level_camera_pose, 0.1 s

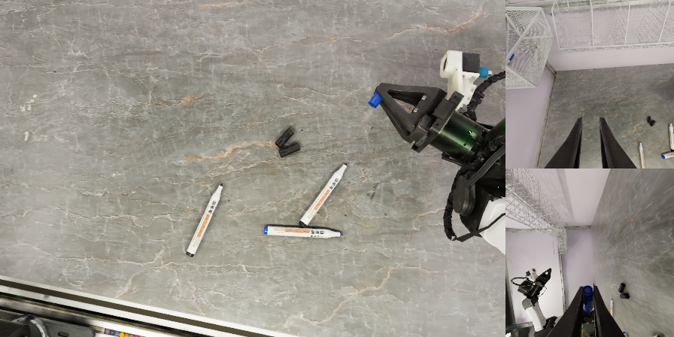R 197 631 190, -81 13 57, 10 99 -9, 13. L -254 380 211, 18 61 77, 97 4 -25, 22. Camera 748, 1 99 13, 100 -1 0
R549658298419513557510599491013 L437595303518561577597504475022

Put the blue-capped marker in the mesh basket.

R549658298419513557510599492000 L442601297520567572594507467021
